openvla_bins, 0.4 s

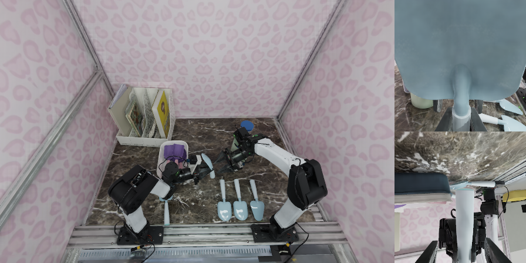R 102 173 805, -79 54 29, 23 70 -68, 47. L 62 174 786, 97 -22 10, 22 68 -70, 19. Camera 894, 1 -64 -77

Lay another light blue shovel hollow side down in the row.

128 128 128 128 128 128 138 128 128 129 127 128 129 0
